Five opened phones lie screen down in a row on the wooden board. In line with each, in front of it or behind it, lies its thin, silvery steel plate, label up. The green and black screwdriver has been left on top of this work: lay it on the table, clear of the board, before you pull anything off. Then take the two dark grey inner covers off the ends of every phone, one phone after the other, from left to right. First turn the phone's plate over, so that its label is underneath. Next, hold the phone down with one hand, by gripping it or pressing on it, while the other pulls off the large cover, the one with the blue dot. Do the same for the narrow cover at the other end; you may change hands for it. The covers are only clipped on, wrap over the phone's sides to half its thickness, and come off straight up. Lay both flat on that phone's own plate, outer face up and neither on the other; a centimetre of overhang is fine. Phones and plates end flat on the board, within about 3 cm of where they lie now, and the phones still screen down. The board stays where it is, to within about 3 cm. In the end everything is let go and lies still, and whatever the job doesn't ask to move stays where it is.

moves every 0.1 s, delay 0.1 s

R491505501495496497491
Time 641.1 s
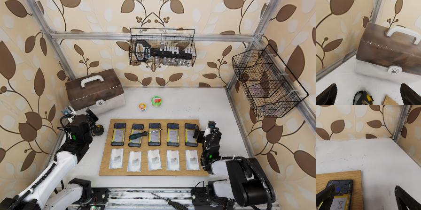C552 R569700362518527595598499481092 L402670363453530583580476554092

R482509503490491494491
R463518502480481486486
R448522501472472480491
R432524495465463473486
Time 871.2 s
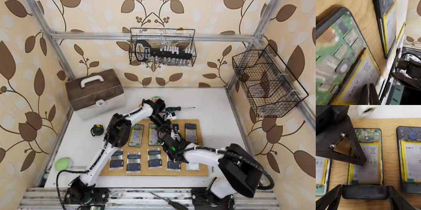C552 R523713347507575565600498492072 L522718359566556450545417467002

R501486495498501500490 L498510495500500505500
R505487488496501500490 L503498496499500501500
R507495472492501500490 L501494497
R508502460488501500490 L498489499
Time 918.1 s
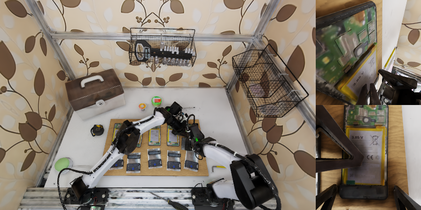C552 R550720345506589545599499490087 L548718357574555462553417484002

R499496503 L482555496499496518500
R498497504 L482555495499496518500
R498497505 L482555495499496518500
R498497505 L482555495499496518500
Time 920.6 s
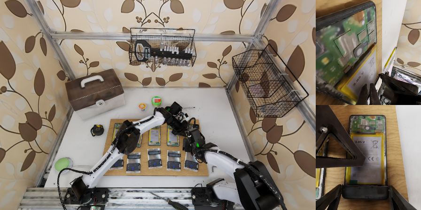C552 R550718346506582557599500490072 L548718357574555462553417484002

R502495500 L482555495499496518500
R502494498 L482555495499496519500
R501493497 L482555495499496518500
R501493497 L482555496499496518500
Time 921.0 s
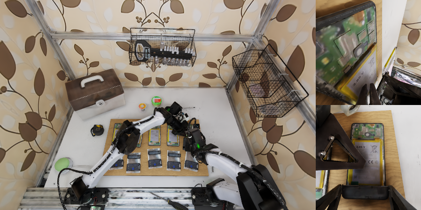C552 R550715347506580560599500489072 L548718357574555462553417484002

R501495498 L482555496499496518500
R502498498 L482555495499496518500
R502501497 L482555495499496518500
R502501497 L482555496499496518500
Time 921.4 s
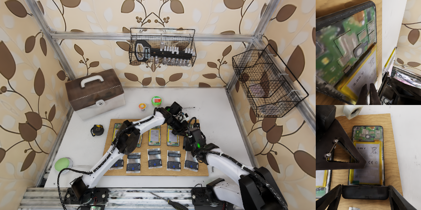C552 R550714347506580560599500489072 L548718357574555462553417484002

R501501498 L482555495499496518500
R501501498 L482555495499496519500
L482555495499496518500
L482555496499496518500
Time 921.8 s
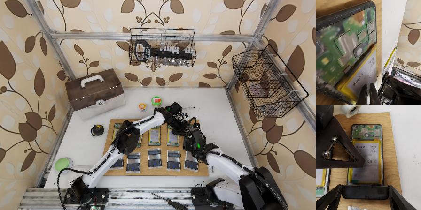C552 R550714346507580560599499489072 L548718357574555462553417484002

L482555495499496518500
L482555495499496518500
L482555495499496519500
L482555495499496518500
L482555495499496518500
R500494501 L488539496500497513500
R500487501 L494523498501498508500
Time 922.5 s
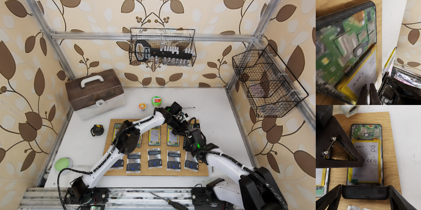C552 R550714346508580559599499489072 L548718357574555462553417484002

R503486494498503500490 L498511498502499504500
R507488485496505499490 L502499499502500501500
R508496471492509500490 L500491500
R508502461489512500490 L498483501503500501500
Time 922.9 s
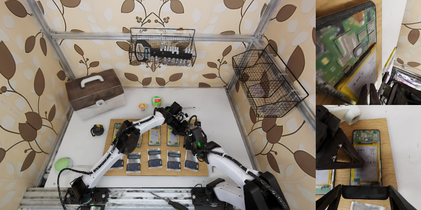C552 R550709345508580559599500486072 L548718357574555462553417484002

R504512458487512501490 L494480503504500501507
R502521459486512501490 L491479503504499502507
R500526472490509502490 L489472506511499502522
R498528484494506502490 L487464511518499501519
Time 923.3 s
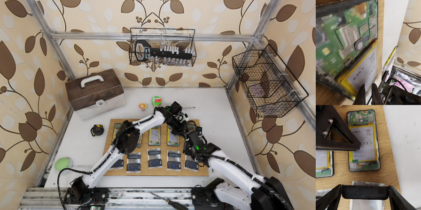C552 R549710336511585551598500479072 L547717356573556460555418485012

R502528489496504500490 L480460514523498502528
R503524492497502500490 L477458515526498503519
R504515495 L474457513527498503528
R504509495 L475457512528499502519
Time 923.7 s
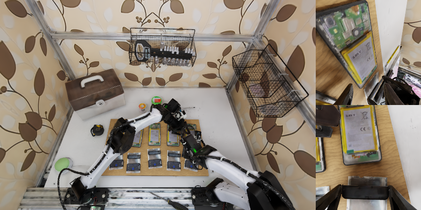C552 R549716333512588547597500475072 L541711357570564469559424475048

R503508495 L478465506522500501521
R503508494 L484473503516500500512
R504508494 L491481504511500499506
R504508495 L495486505509500499500
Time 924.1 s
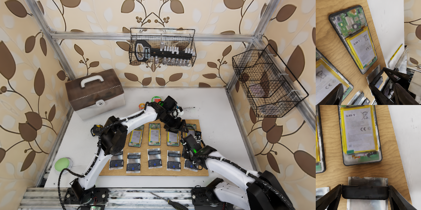C552 R549716333512587547597500475072 L535704357567570478562430465073

R504507495 L498485507508500498500
R504507494 L498483507508500498500
R503506495 L499483506508500498500
R502504497 L499483506507500498500
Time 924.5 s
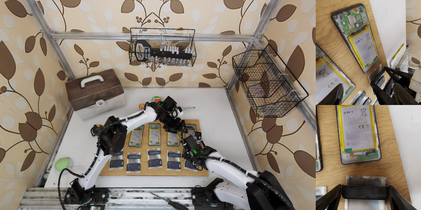C552 R549718332512588546597500475072 L534705357567571479562431464073

L499483505506500498500
L500485504505500498500
L500491502503500498500
L500498501
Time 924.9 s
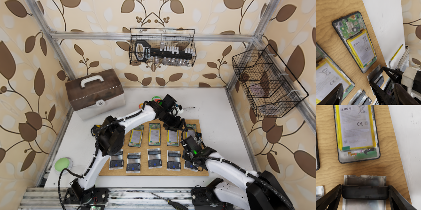C552 R550718331512588546597499475072 L534701358568571483561432460073

L500503500
L500505499
L500504499
L500504499
L500504499
L500504499
L500504499
L500504499
L500503499
L500503500
L500502500
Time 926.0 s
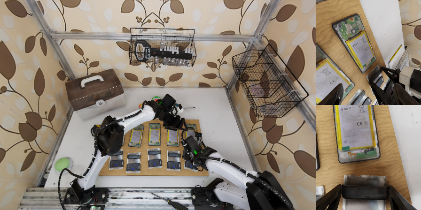C552 R550718331512588546597500475072 L534700358568571483561432459073

L500502500
L500502500
L500502500
L500502500
R500500500500500499514 L490502500500499503500
R500499500500500499511 L480502500501498506500
R500499500500500499510 L457501500502497510500
L439493500505496513500
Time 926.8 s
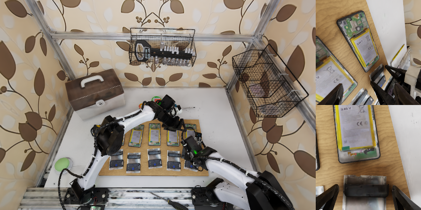C552 R550718331512588546597500475083 L531704358566573482564433461073

R499492500 L421480501509495514500
R499484501 L412472503513495514500
R500475501500500500500 L405473503517494515500
R499468502 L401480503519494516500
